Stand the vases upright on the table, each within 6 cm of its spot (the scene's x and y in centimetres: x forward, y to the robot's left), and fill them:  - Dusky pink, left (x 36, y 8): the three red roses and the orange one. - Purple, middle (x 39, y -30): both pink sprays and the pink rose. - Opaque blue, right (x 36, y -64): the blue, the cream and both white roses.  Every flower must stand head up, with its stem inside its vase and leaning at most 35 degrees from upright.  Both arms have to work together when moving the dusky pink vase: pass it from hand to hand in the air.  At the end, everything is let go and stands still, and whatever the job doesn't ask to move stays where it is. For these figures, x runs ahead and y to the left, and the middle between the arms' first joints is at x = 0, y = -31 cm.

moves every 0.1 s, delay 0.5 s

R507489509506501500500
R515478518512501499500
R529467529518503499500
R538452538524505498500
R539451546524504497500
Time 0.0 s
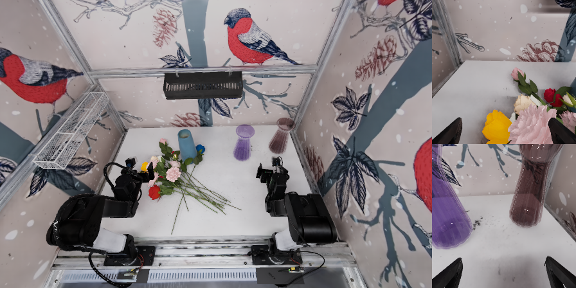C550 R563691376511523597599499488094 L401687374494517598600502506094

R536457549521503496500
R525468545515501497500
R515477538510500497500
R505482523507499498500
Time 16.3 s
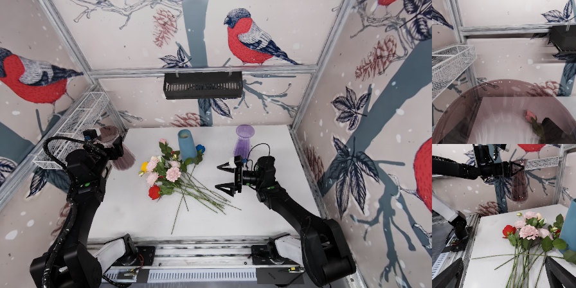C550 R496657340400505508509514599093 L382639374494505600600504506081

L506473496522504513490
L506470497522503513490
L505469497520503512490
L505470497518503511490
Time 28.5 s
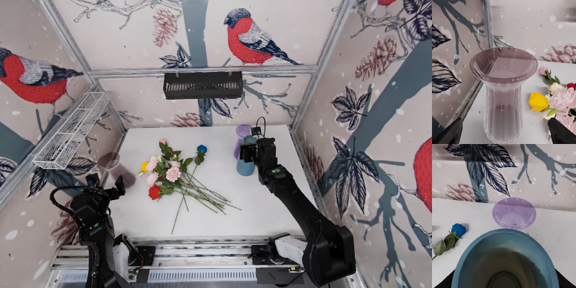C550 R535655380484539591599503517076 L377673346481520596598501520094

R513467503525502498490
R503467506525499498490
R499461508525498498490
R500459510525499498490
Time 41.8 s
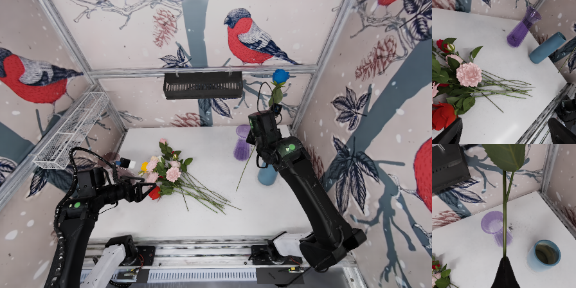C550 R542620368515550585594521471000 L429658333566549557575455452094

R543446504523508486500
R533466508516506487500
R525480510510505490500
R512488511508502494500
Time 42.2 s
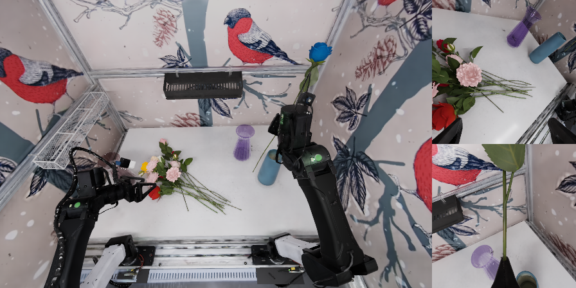C550 R560601366528526593591523466000 L429658333566549557575455452094

R504489509507500497500
R499490509507499498500
R499490508507499499500
R500491508507499500500
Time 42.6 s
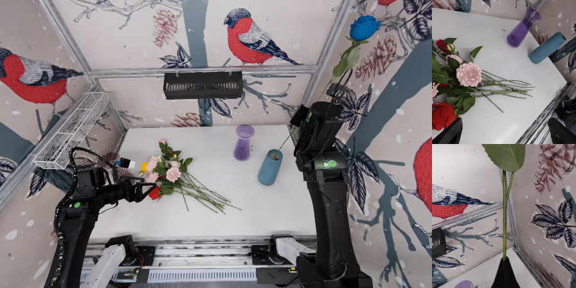C550 R576588365541506591589519458000 L429658333566549557575455452094

R499491508506499500500
R500492506506499500500
R500492505505500500500
R500494505504500500500
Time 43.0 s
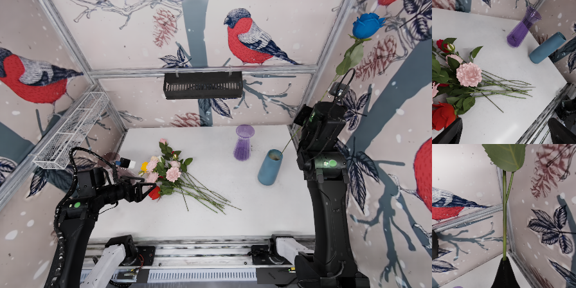C550 R578588365543504590589516457000 L429658333566549557575455452094

R500496503
R500498502
hold
hold
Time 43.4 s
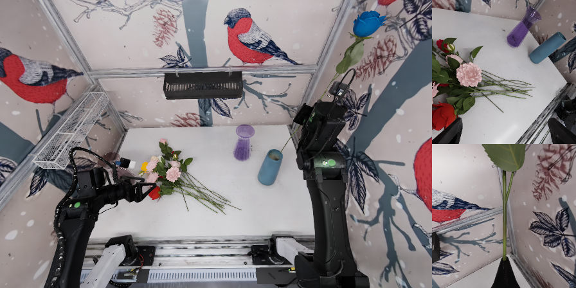C550 R578587366542501591589517458000 L429658333566549557575455452094

R500502500
R500502500
R500502500
R500502500
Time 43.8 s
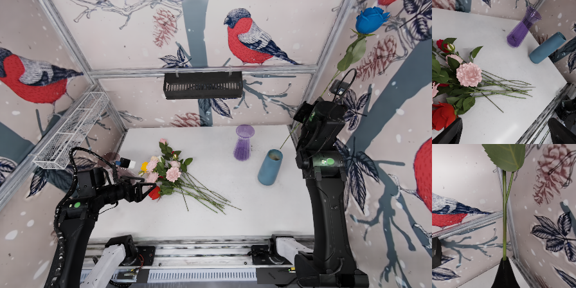C550 R578585367542498591589518459000 L429658333566549557575455452094

hold
R500502500
hold
hold
R501502500
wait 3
R498507498
R495513496501501501500
R494519497
R494516495505500501500
R496513495508500501500
R498514496509500502500
R498517498510500502500
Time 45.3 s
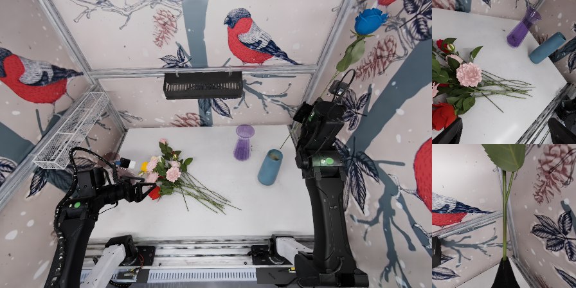C550 R578588368542500591589517459000 L429658333566549557575455452094

R498520500510500502500
R497523500510501502500
R496523499511501502500
R494524500512501502500
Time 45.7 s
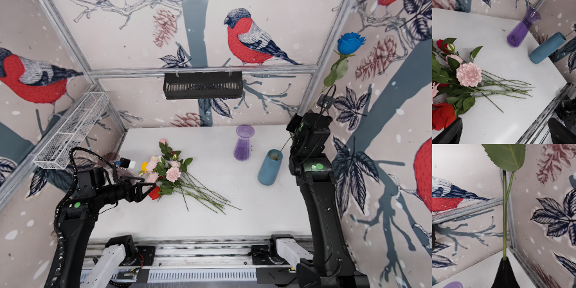C550 R576601369542505591590515458000 L429658333566549557575455452094

R494524500513501502500
R493524501513501502500
R493524502512501502500
R493519501512501502500
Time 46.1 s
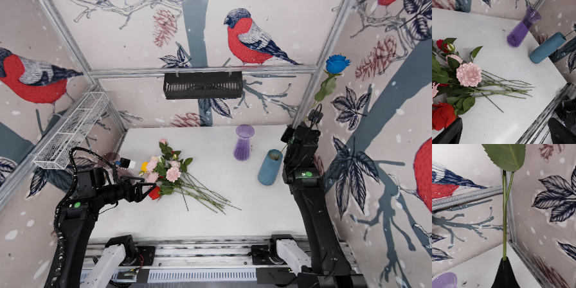C550 R576616370542506591590515458000 L429658333566549557575455452094

R493516502511501502500
R493516503508501502500
R493518503505501502500
R496506501506501502500
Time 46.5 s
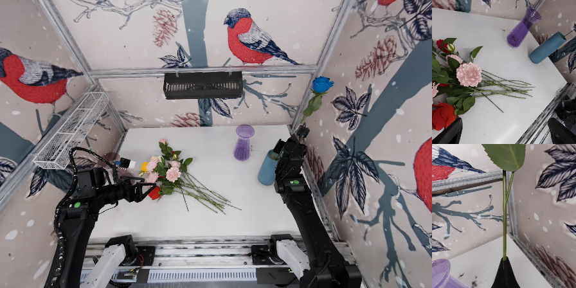C550 R573634372541507591590514458000 L429658333566549557575455452094

R499496500506501502500
R499496500504500501500
R499496500503500501500
R499496500503500501500
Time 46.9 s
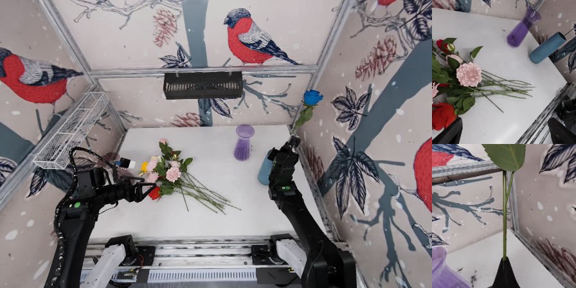C550 R571646373541506591590515459000 L429658333566549557575455452094

R499496500503500501500
R499496500
R499496500
R499497500
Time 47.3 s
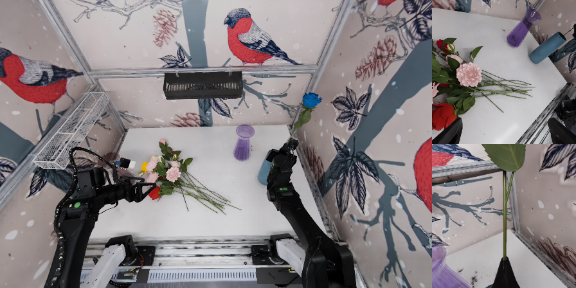C550 R570647373541504591590516459000 L429658333566549557575455452094

hold
hold
hold
hold
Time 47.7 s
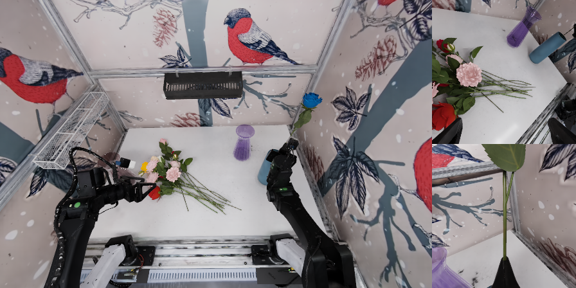C550 R570647373541503591590517459000 L429658333566549557575455452094

hold
R500501499499500500530 L492495496499497499500
R500501499499500500530 L483491492498495499500
R501503498498501500520 L469479491498489499500
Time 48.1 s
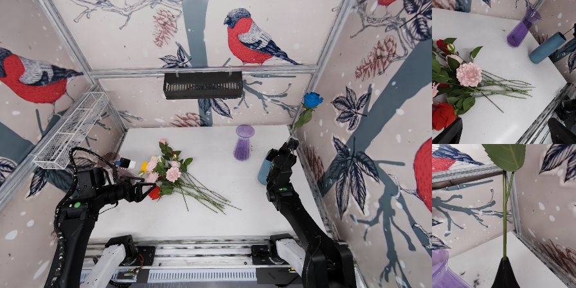C550 R570646373541501591589518459000 L429658333566549557575455452094

R502504496498502500500 L462467491500486500500
R498505484496503500500 L456460492502483499500
R495505472495504499500 L454459491502482498500
R490502458495504499500 L457463492502484497500
R489501451495505499500 L463466492502486497500
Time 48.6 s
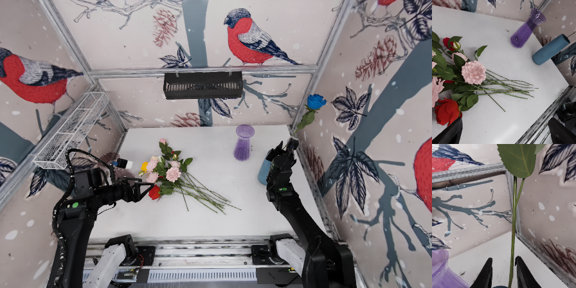C550 R570646373542501591589518459029 L423656333560551562579454460094

R482507456491502497500 L474474493502491497500
R476514463487499494500 L482478494503493497500
R463525480478491488500 L494485495503497497500
R452529491472485484500 L501490497503500497500
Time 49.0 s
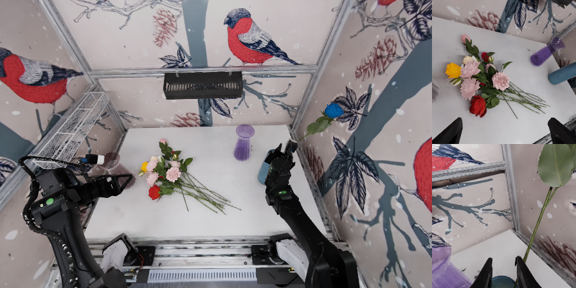C550 R567646368542502591589518458029 L406645333542550576588457480094

R446528500469481481500 L506492497502502498500
R443526502469479480500 L507492498502502498500
R445529501469478479500 L506492498502501498500
R444531498468477480500 L506494498502501498500
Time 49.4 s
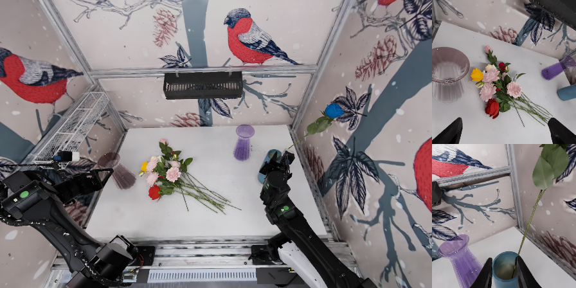C550 R558643355537502593591518463029 L393638333530550582590457493094

R445532495468476480500 L506494498502501497500
R445531492468476480500 L505494499502501498500
R446532489467477480496 L504495499
R445533487466477479500 L502498500
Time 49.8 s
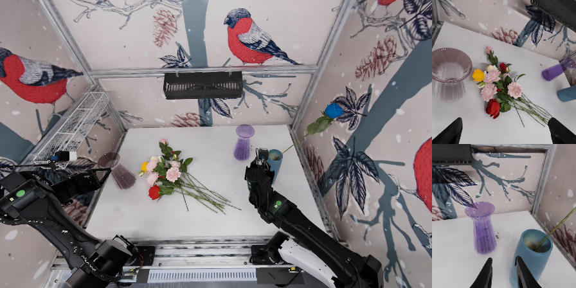C550 R538650356519523595598494482029 L392637332530550582590457494094

R445532484466476478500
R447532482466476478500
R447533479465475478500
R447534478465475477500
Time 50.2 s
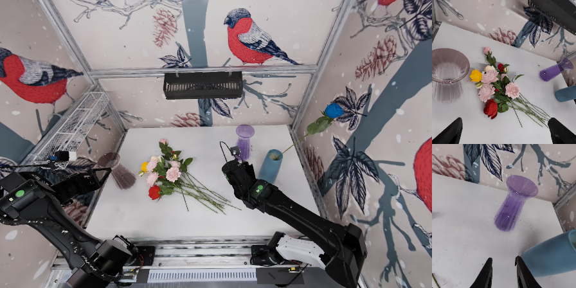C550 R518659357503548588596474511028 L393636332531548582589455493094

R446535476465474478495
R447536475465473479495
R452533473466473481500
R457529472468472484500
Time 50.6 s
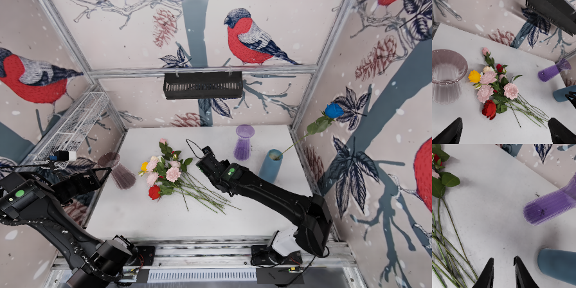C550 R496667357496572569584465541026 L394635332532547582589455492094

R460524472472472489500
R460521472476471493500
R469527478482475496500
R478535483487480498500
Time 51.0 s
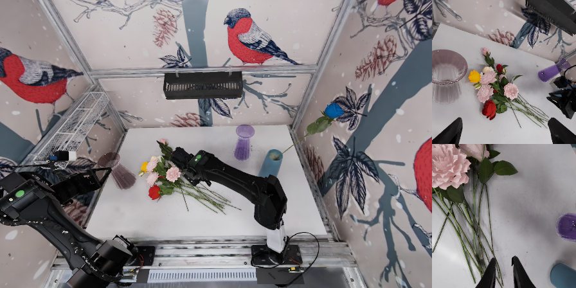C550 R473677355495589545566469569021 L394635332532547582589455492094

R500540484489488494500
R507539489491493494500
R509526492494496495500
R507510495496497497500
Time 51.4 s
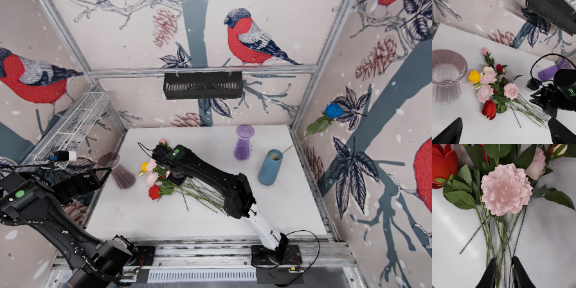C550 R452684353489596526545482588021 L394635332532547582589455492094

R505498497497498499500
R506496496497498499500
R507496495496498498500
R508496495496499498500
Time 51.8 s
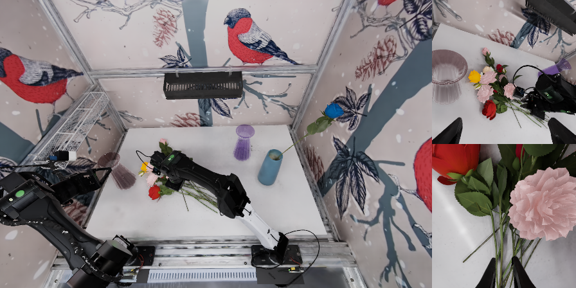C550 R450697350491598517534487593021 L394635332531547582589455492094

R508496495496499498500
R507497496497499498500
R505497497
R503497498
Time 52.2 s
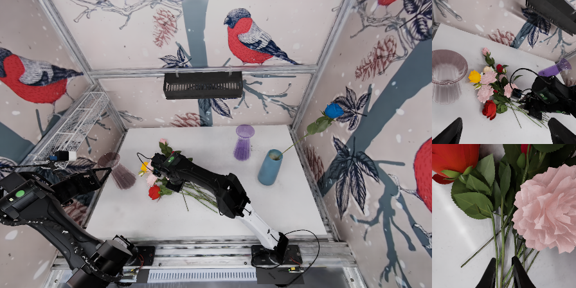C550 R449699350491598516533487593021 L394636332531547582589455492094

R501497500
R500497501
R499498501
R500500501
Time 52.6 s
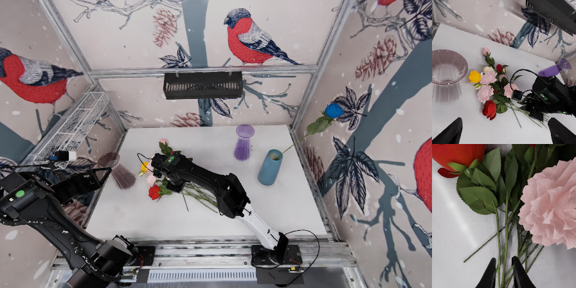C550 R450699348492599513531490594021 L394636332531547582589455492094

hold
hold
R497509505502500501500
R494517509503500502500
